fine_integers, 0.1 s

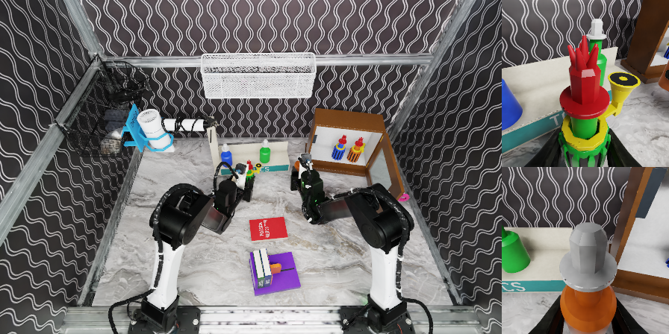R 504 -132 89, 96 6 -27, 6 -100 3, 43. L 476 69 75, 89 -41 -21, -42 -91 0, 44. Camera -122 51 888, 62 1 -78, 0 -100 -1
50393,-13205,8928,-24885,-1060,-18851,4348,47553,6929,7463,22016,-4823,17725,4361

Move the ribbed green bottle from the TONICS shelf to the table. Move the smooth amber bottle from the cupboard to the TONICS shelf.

49946,-9897,10983,-23895,-1354,-19138,3248,46562,6044,9608,20537,-6076,17678,3260
